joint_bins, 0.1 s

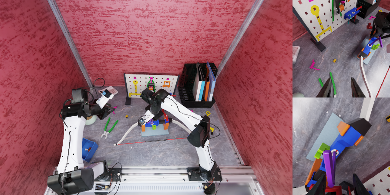R joints 46 123 126 -86 1 -86, 303 9 174, 11 8 -99, 73 67 13, 43. L joints 12 71 80 -66 41 45, 290 254 296, 54 -55 -64, -72 -70 0, 34. Camera -111 64 879, 63 -2 -77, -1 -100 2

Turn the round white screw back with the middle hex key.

128 128 128 128 128 128 116 128 128 128 128 128 128 89
